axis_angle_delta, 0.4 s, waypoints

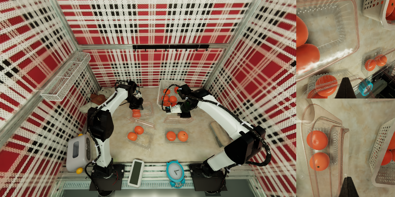R 297 -154 195, 12 13 -98, 99 1 12, 0. L 379 101 151, -3 -49 -87, -8 -87 49, 0. Camera -51 54 796, 64 0 -77, -1 -100 0

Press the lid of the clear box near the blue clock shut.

right position: -6.1 -0.1 -1.5; rotation: 0.19 -0.86 -0.47 1.3
left position: -4.2 -0.8 5.1; rotation: 0.27 -0.49 -0.83 14.8
